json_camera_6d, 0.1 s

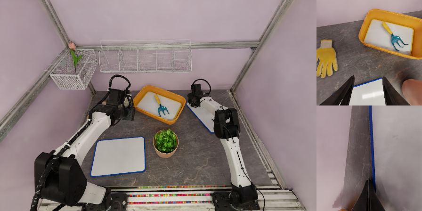R 259 -50 1049, 1 -6 100, 32 95 5, 0. L -167 40 747, 12 5 99, 98 15 -13, 58. Camera 793, 0 -63 -77
{"right": {"position": [0.259, -0.050, 1.049], "rotation": [0.949, -0.315, -0.028, 0.316, 0.947, 0.049], "gripper": 0.000}, "left": {"position": [-0.167, 0.040, 0.747], "rotation": [0.153, -0.988, 0.032, 0.981, 0.147, -0.126], "gripper": 0.058}}

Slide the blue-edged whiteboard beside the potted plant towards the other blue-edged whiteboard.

{"right": {"position": [0.268, -0.033, 1.043], "rotation": [0.949, -0.314, -0.030, 0.314, 0.949, 0.013], "gripper": 0.000}, "left": {"position": [-0.167, 0.040, 0.747], "rotation": [0.153, -0.988, 0.033, 0.981, 0.148, -0.126], "gripper": 0.058}}
